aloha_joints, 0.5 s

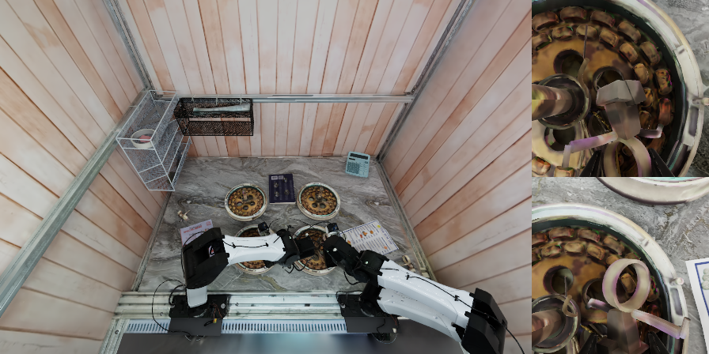R joints 50 48 23 -34 23 32, 184 -190 67, 60 10 -80, 18 -98 1, 33. L joints -70 105 72 -63 -30 -102, 181 46 67, 43 25 -87, 50 -87 0, 30. Camera -138 49 907, 64 1 -77, 0 -100 -2
[-1.223, 1.836, 1.258, -1.093, -0.515, -1.778, 0.34, 0.865, 0.836, 0.408, -0.600, 0.403, 0.562, 0.37]

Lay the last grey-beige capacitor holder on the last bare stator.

[-1.223, 1.836, 1.260, -1.093, -0.516, -1.779, 0.51, 0.865, 0.836, 0.409, -0.600, 0.403, 0.562, 0.54]
